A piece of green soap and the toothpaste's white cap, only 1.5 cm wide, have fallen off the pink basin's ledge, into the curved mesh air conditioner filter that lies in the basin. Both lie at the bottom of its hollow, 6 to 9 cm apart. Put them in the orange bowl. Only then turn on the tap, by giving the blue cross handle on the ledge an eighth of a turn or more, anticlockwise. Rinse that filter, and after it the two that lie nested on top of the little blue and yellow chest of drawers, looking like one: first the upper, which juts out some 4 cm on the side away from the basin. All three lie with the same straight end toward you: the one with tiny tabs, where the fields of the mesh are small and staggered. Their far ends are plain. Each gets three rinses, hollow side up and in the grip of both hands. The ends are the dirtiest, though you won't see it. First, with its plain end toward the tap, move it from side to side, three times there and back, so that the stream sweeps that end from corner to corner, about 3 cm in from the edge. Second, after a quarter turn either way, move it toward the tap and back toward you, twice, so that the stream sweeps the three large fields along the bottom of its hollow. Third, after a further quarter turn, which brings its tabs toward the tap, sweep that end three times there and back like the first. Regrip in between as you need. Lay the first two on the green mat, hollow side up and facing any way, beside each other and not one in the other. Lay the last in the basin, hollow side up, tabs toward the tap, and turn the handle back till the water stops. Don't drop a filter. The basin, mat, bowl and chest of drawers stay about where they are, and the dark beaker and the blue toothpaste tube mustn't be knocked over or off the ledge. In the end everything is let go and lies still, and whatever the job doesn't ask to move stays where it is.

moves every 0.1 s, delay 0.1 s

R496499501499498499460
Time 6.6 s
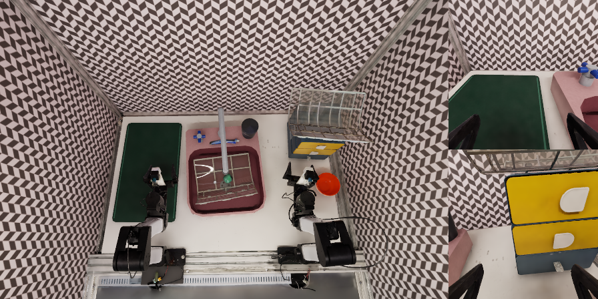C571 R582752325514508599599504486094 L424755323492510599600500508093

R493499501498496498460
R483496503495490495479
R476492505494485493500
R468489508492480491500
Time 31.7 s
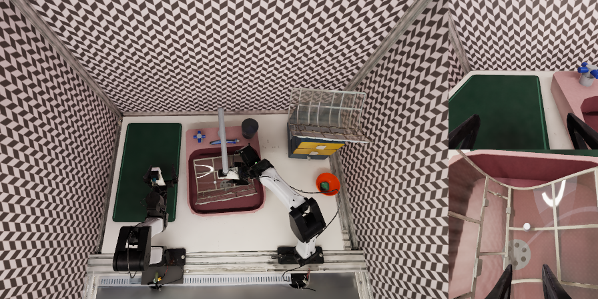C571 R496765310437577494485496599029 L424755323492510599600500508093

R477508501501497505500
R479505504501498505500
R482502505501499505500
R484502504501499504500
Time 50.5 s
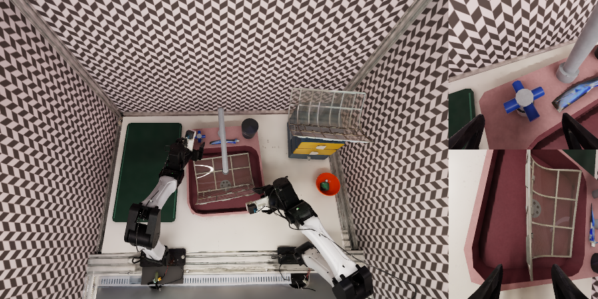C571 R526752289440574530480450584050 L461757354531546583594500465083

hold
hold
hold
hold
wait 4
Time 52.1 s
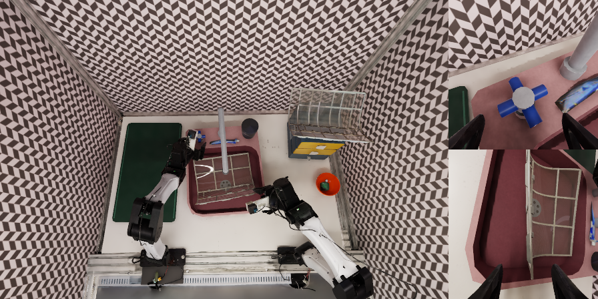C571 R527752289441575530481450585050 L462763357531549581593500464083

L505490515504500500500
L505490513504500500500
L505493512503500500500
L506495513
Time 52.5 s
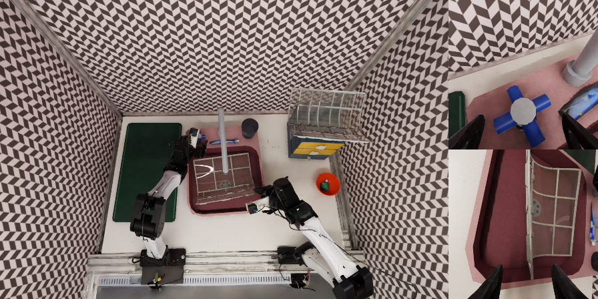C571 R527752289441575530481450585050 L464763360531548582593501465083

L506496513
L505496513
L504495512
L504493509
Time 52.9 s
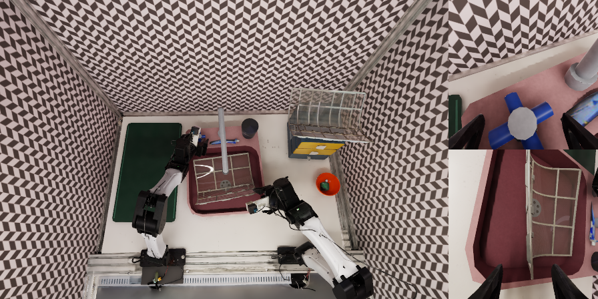C571 R527752289441575530481450585050 L465765362531549582593501464083

L503492507
L503491506
L503491506
L503491506
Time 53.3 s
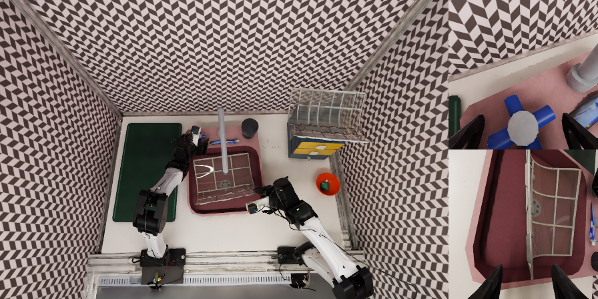C571 R527752289441575530481450585050 L465765363531548582593501464083

L502493505
L501497502
hold
hold
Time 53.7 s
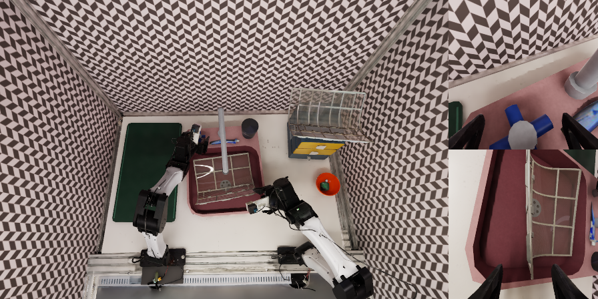C571 R527752289441575530481450585050 L466763364531547583593501464083

hold
hold
L500501500500500500460
L500501500500500500460
L500501500500500500479
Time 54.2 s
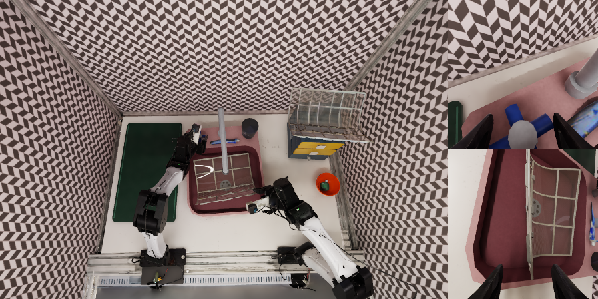C571 R527752289441575530481450585050 L466763364531547583593501464061

L500500500500500500487
L500500500500500500487
L500500500500500500487
L499501499500493499490
L498502498500486499490
L497502498500479499490
L496502498500476499490
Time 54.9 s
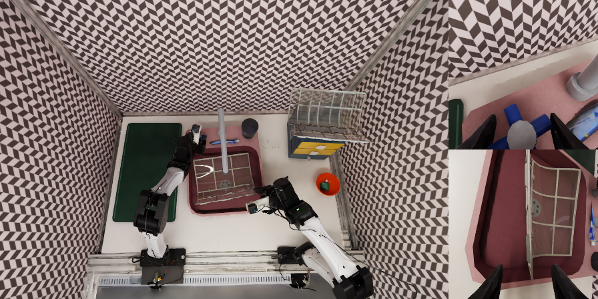C571 R527752289441575530481450584050 L465763364526547584595501470057

L495502498500475499490
L495501498500475499490
L495502498500474499490
L495502497499474499490
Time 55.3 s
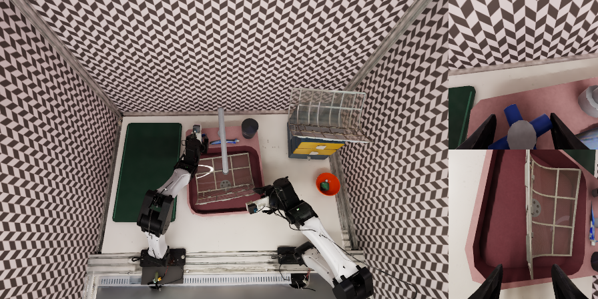C571 R527752289441575530481450584050 L464763365505546589600501494057

L495502497499474499490
L495501497499475499490
L495502496499475499490
L495501496499475499490
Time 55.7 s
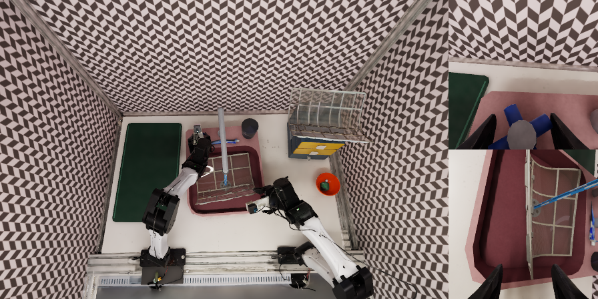C571 R527752289441575530481450584050 L463763364483546587598501519057

L495501496499475499490
L496501495499475499490
L496501495499476499490
L496501495500476498490
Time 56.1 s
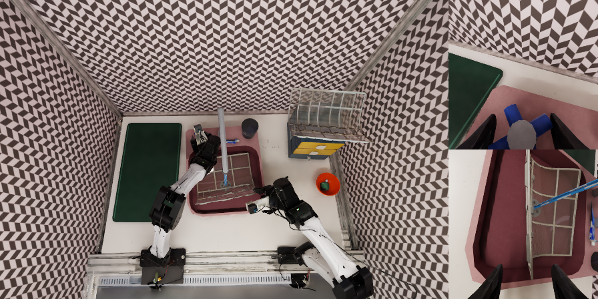C571 R527752289441575530481450584050 L462763364461546580590502543057

L497501495500483499490
L498501496500490499490
L500501497500496498490
L500501497
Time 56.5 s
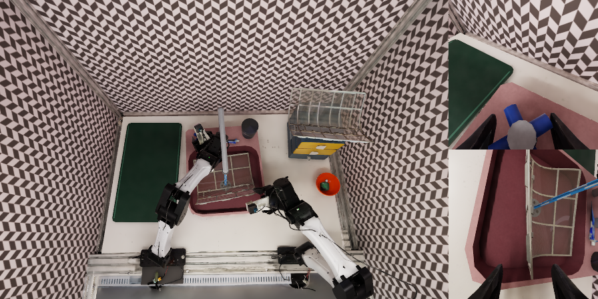C571 R527752289441575530481450584050 L462763364449546573583502556057

L500501497500498499522
L500501497500498499522
L500501497499499499517
L498502497
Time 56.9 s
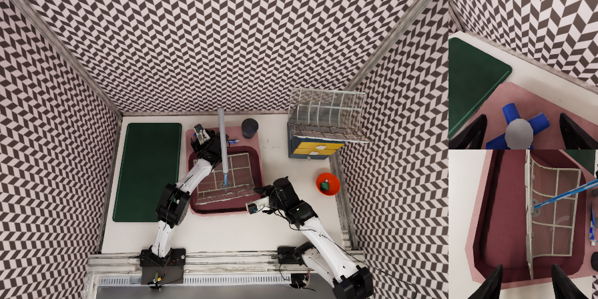C571 R527752289441575530481450584050 L463762364450546573582498557078

L496503498497500502500
L496502499498500502500
L497492499500500501500
L498482500503500500500
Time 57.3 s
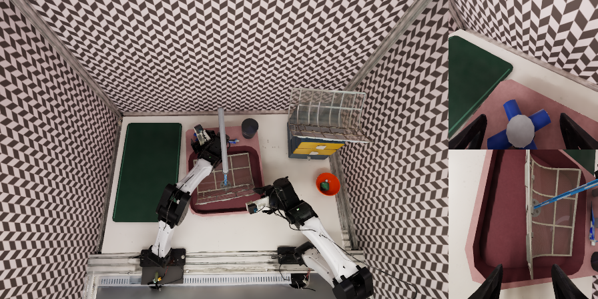C571 R527752289441575530481450584050 L463763363449547572582499558078

L499473500505500499500
L498464500506500497500
L498465500506500498500
L498465500506500498500
L499469500506500498500
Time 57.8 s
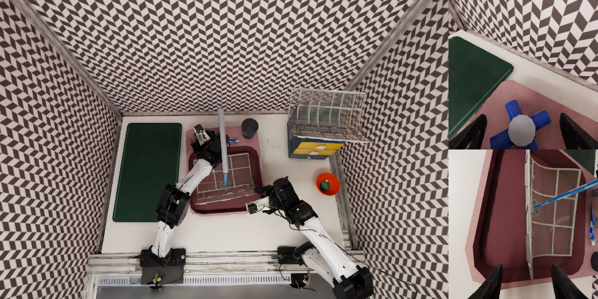C571 R527752289441575530481450584050 L462762363449547572582499558078

L499473500505500498500
L498474500505500498500
L498474500505500498500
L499477500505500498500
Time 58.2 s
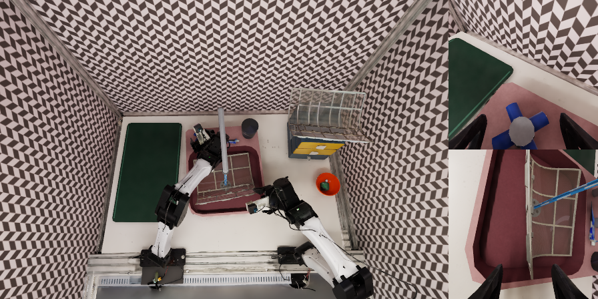C571 R527752289441575530481450584050 L462759363450546573582497558078

L500485500503500499500
L500494501
L500494502
L500494501
L501494501
L494493502
L488492503503498499500
L475490505503495499500
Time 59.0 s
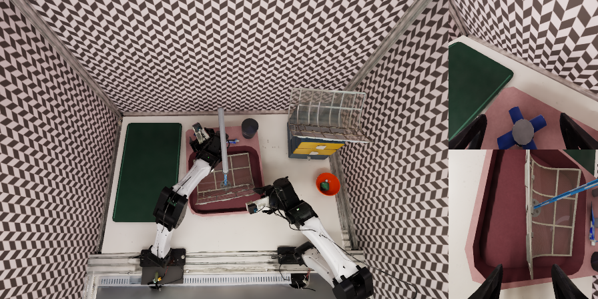C571 R527752289441575530481450584050 L462756362450545574582497557078

L462488509504492498500
L465493507502492499500
L467499504498494501500
L470503501494497503500
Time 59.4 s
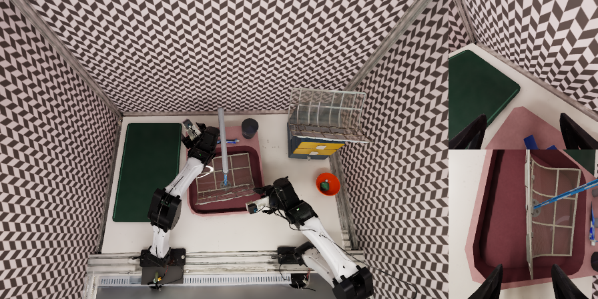C571 R527752289441575530481450584050 L452748365446542573577490563078

L483495493488503505500
L493486487484509507500
L507479481479515508500
L514478479477518509500
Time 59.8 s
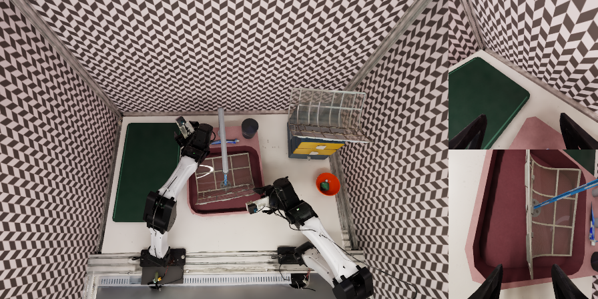C571 R527752289441575530481450584050 L446742364445543572578496562078

L517484476474520510500
L520492474471521511500
L520505467471523513473
L518513462472524514473
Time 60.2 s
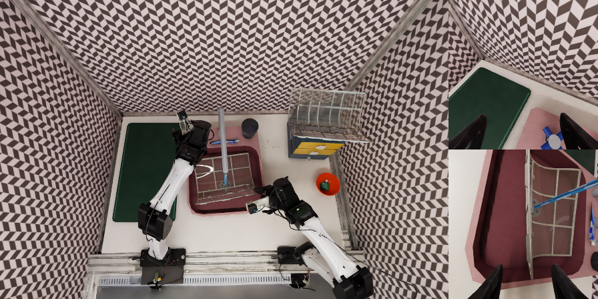C571 R527752289441575530481450584050 L450727358454549574587509548072

L515524454475524514485
L514531452478525514500
L512534465482519511500
L513533468485520510500
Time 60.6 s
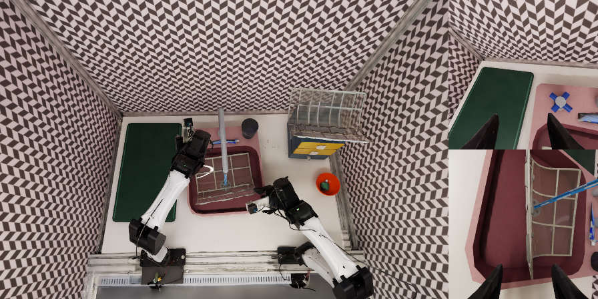C571 R527752289441575530481450584050 L453725344464556574593526526052

L515532469486520509500
L513532472487517508500
L515526471488519508500
L515525468488520508500
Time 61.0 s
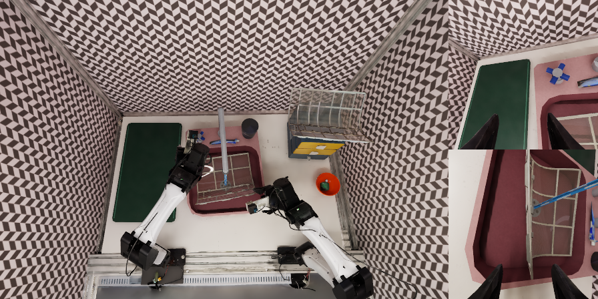C571 R527752289441575530481450584050 L455728334472559575593535507052

L512528472488517508500
L513528469488519508500
L514529465487520509500
L512531470487517508500
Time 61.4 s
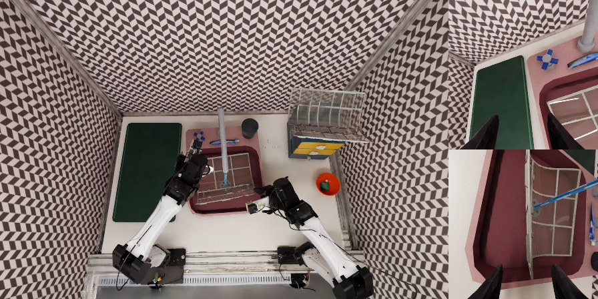C571 R527752289441575530481450584050 L457728324480561577591541491052

L513529467487518509500
L513530464486520510500
L511533467486517510500
L511532463485519510500
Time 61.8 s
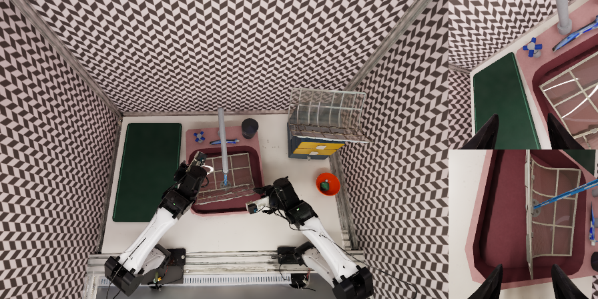C571 R527752289441575530481450584050 L460730315490563577585546473052

L511532461485520511500
L509533466485517511500
L510534464484518512500
L511536463483519513500
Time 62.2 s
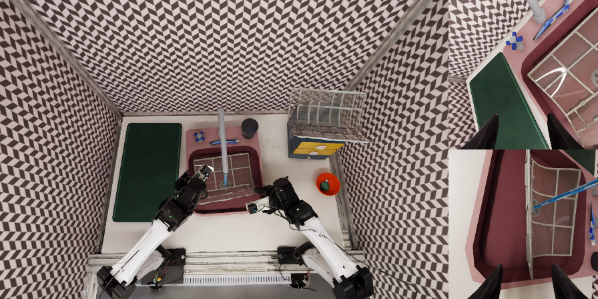C571 R527752289441575530481450584050 L462731305498566575575550457052

L514542459481522516500
L514542458480523517500
L513542460480523518500
L512543460480523519500
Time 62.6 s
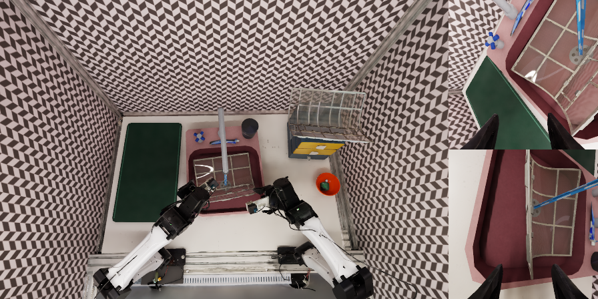C571 R527752289441574530481450584050 L467735295506573569559553439052

L511542459480522519500
L509540462481520518500
L505537468483516516500
L502538475484513515500
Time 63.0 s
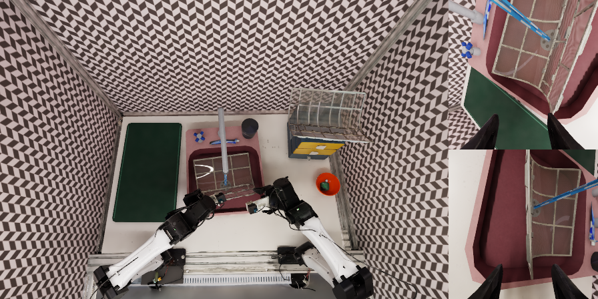C571 R527752289441575530481450584050 L472739286510579560538553424052

L501539479485510514500
L501540482486509513500
L501539483487508512500
L500535486488506511500
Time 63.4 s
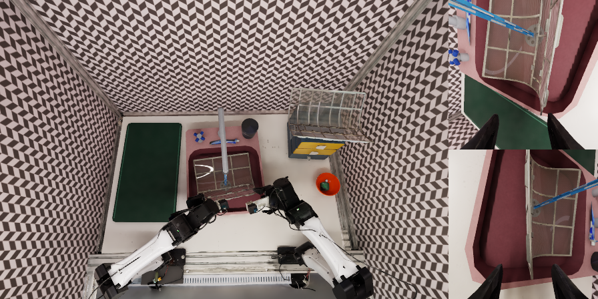C571 R527752289441574530481450584050 L473743282510583555527551418052

L500532489489504509500
L500532492490503508500
L499534493490503508500
L500533494490503507500
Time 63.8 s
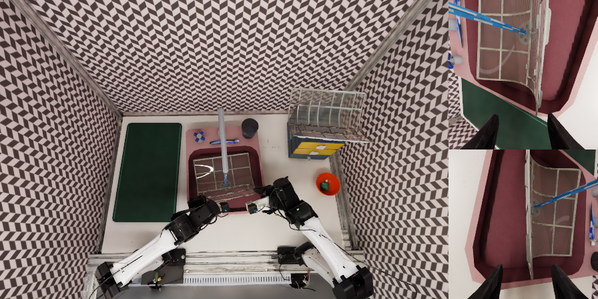C571 R527752289441574530481450584050 L473746281509584553522550416052

L501530494491502507500
L501526494491502506500
L500525494491501506500
L499524493491501506500
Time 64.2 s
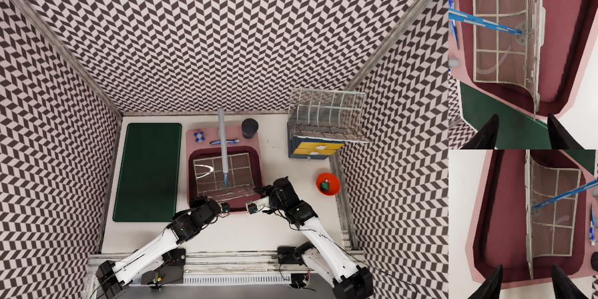C571 R527752289441574530481450584050 L474748281510585552520550416052

L498524493491500506500
L498524493491500506500
L497521493492500505500
L497514494495500504500
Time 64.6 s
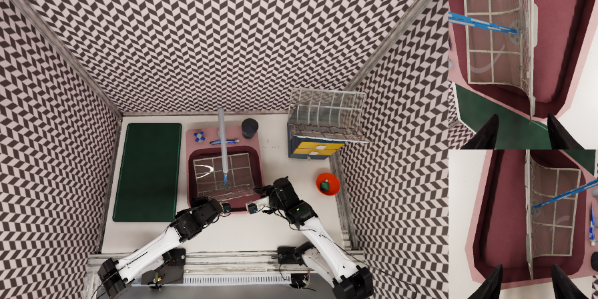C571 R527752289441574530481450584050 L474752280507587549518547413052

L497506496497499502500
L498502498
L498501499
hold
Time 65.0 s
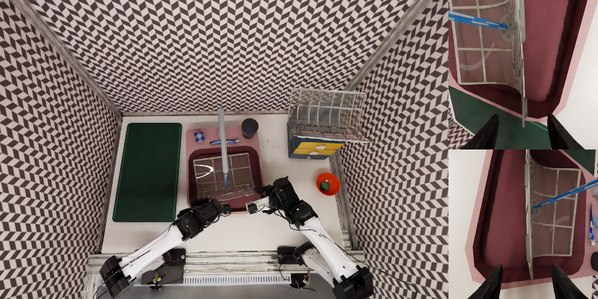C571 R527752289441574530481450584050 L474754279505589545517544412052

hold
hold
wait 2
R492510505 L499512508
R484519510499500499500 L497525515
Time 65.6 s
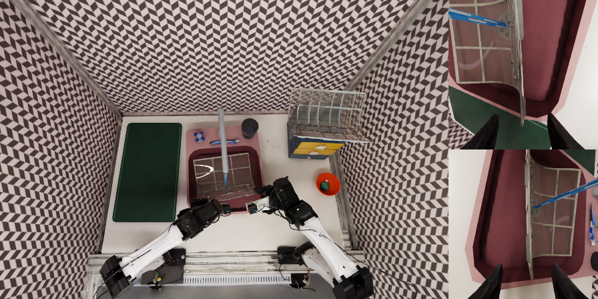C571 R527751289440574531481450584050 L473754279505589545517544412052

R484521511 L498527515501501500500
R489522510498502498500 L502523513502503499500
R493517509500503499500 L508514512503504497500
R495513505 L508508510503503497500
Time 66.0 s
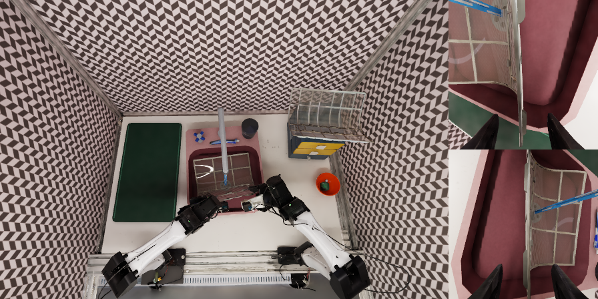C571 R522756292440575529478450584050 L471762282502590544518543412052

R499513502498502499500 L507505507502503498500
R502512500497503499500 L506502504502502498500
R503512499497503498500 L504502502
R504512499497503498460 L502502501501502499460
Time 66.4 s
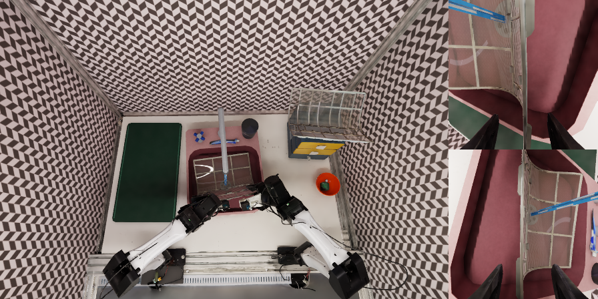C571 R520756293440574531479448583050 L472763284504589546518544412052

R504513498497502498460 L502502501501502500460
R503511498497502498468 L502501501501502500468
R502507499498501499488 L501500501501501500488
R501502500
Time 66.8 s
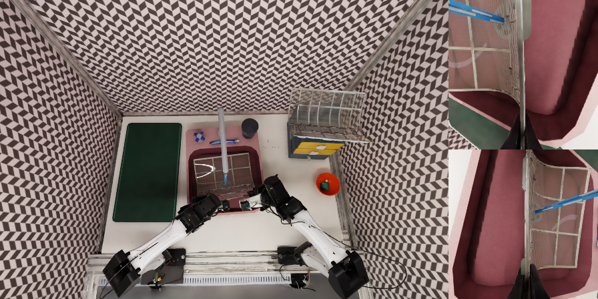C571 R521758293441575530480450584002 L472764284505589546517545412002

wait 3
R502496499 L502494499
R503491498 L503489498
R506478495 L506476496
R509464491500501499500 L507462495500500499500
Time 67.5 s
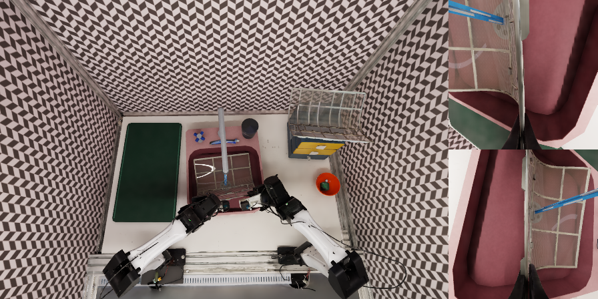C571 R521758292441575530480451585001 L473764284505589546516544412001

R514454486 L513452491
R519451482501502499500 L516450488501501499500
R525464475500503499500 L522463481500502499500
R530477469499504499500 L527475477500502499500
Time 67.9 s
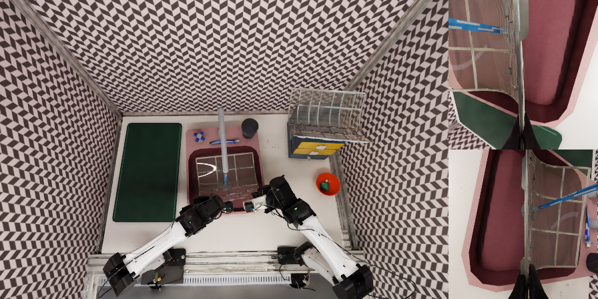C571 R525747289442575532482450585001 L476752281505588546514545412001

R530487469498503499500 L528485477499502498500
R530493468498503499500 L529490477499502499500
R530495468499503500500 L529492477499502499500
R531496467499503500500 L530492476499503499500
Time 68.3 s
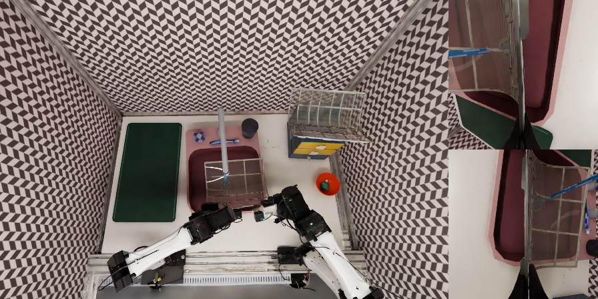C571 R534743280444576533485451586001 L485749274508589546511545411001

R532496466500504500500 L531492475500503499500
R532496466499503500500 L531492475500503500500
R528496469499503501500 L527492477
R522497474 L521493481499501500500
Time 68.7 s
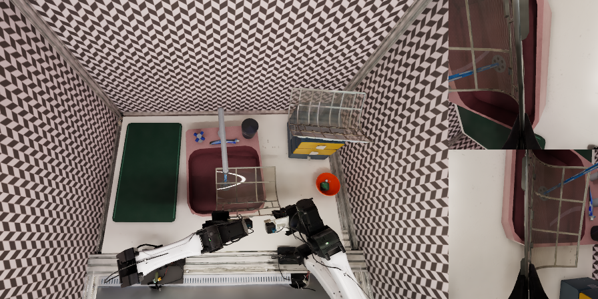C571 R545742270446576537489450586001 L496748267511588546507545411001

R516497478499501501500 L515494484499500500500
R493497486499499501500 L493495488
R473496490 L474494491499498500500
R459496496500498502500 L457495493499497501500
